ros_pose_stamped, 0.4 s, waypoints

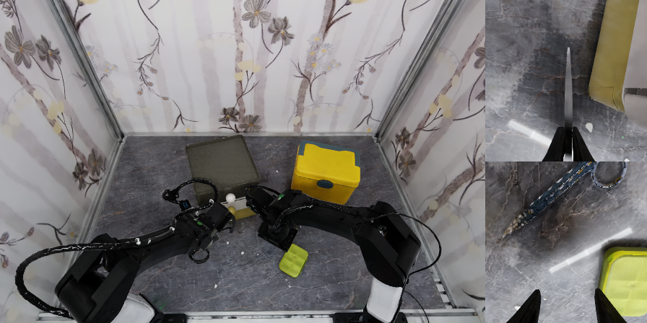R 234 -55 48, 5 -2 -100, -52 -85 -1, 52. L 255 191 44, 43 19 -88, 48 -88 5, 6. Camera -119 61 886, 63 -1 -78, -1 -100 1
right_pose: {position: {x: 0.2338, y: -0.0552, z: 0.0476}, orientation: {x: 0.962, y: -0.272, z: 0.027, w: 0.003}}
right_gripper: {position: 0.0522}
left_pose: {position: {x: 0.2554, y: 0.1908, z: 0.0443}, orientation: {x: -0.939, y: -0.247, z: -0.239, w: 0.037}}
left_gripper: {position: 0.0063}

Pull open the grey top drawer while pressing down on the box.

right_pose: {position: {x: 0.2479, y: -0.0343, z: 0.0863}, orientation: {x: 0.988, y: 0.041, z: 0.114, w: -0.097}}
right_gripper: {position: 0.0510}
left_pose: {position: {x: 0.2439, y: 0.2475, z: 0.0442}, orientation: {x: -0.967, y: 0.033, z: -0.251, w: -0.031}}
left_gripper: {position: 0.0000}
